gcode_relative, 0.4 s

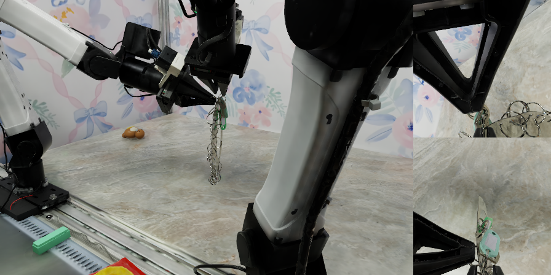R 218 -62 251, 55 33 -77, 34 -93 -15, 11. L 228 -27 224, 27 -93 -26, -71 -2 -70, 2. Camera -304 -423 361, 76 57 -31, 60 -80 -1

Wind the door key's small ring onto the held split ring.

T1 G91 G1 X0.3 Y-0.2 Z-0.6 A-0.2 B0.1 C-0.1 S11.0
T2 G91 G1 X-0.1 Y-0.3 Z0.1 A0.0 B0.0 C0.0 S0.0
